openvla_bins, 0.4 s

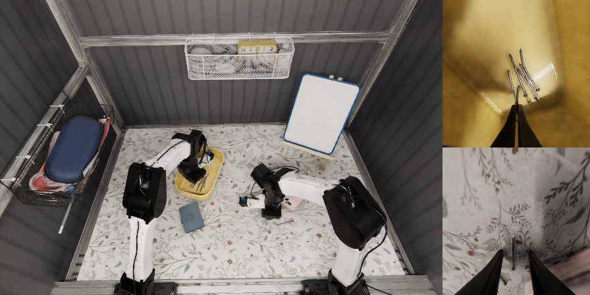R 183 253 914, 1 62 79, 11 -78 61, 40. L -113 140 978, 2 64 77, 74 50 -44, 2. Camera 890, -2 -62 -78

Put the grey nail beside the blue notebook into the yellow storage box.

128 131 131 128 128 128 113 128 128 128 128 128 128 70
